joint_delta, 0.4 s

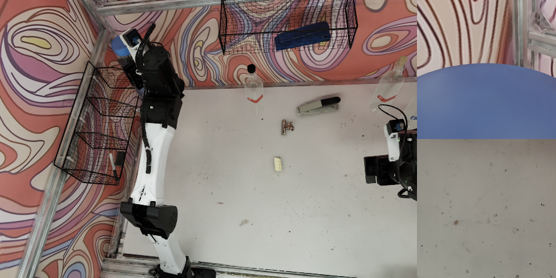R joints 9 74 79 -63 3 1, 314 -263 263, 54 4 -84, 11 -99 3, 93. L joints -5 113 129 -18 -56 3, 523 393 489, 63 77 -3, 77 -63 -9, 60. Camera -7 2 1064, 43 23 -88, 10 -97 -21

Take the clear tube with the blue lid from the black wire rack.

R541547611331494522500 L421363291592532475485
